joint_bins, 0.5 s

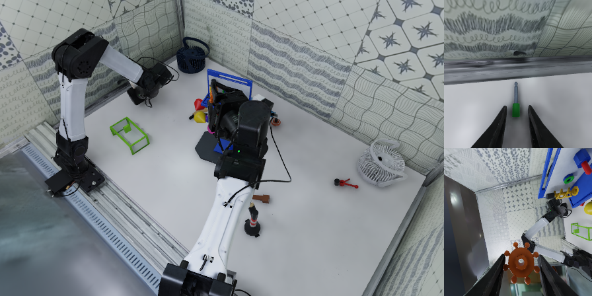R joints 23 62 52 10 -44 101, 275 -61 379, 38 93 0, -18 8 -98, 47. L joints 2 115 60 -18 -51 -74, 365 454 22, 12 78 -62, 99 -11 6, 32. Camera -112 -423 856, 46 40 -79, 66 -75 0

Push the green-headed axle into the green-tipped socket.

128 128 128 128 128 128 9 128 129 130 124 126 126 89
